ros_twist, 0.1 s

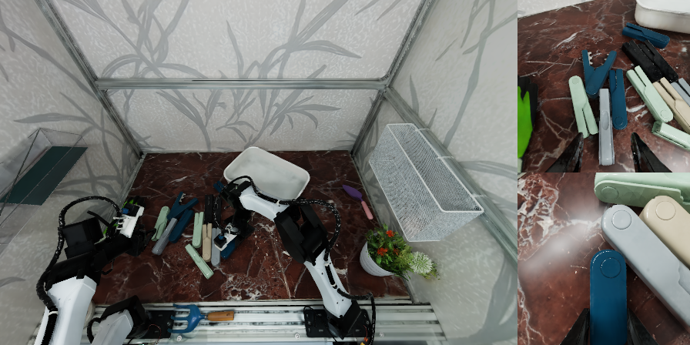R 247 33 27, -40 29 -87, 61 79 -2, 30. L 244 308 148, 71 -26 -65, -33 -94 1, 44. Camera -47 -60 795, 64 0 -77, -1 -100 0

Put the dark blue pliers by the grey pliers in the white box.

right_twist: {linear: {x: 0.026, y: -0.008, z: 0.173}, angular: {x: -0.14, y: -0.04, z: -0.26}}
right_gripper: {position: 0.024}
left_twist: {linear: {x: -0.002, y: 0.002, z: -0.015}, angular: {x: 0.01, y: 0.08, z: -0.01}}
left_gripper: {position: 0.043}
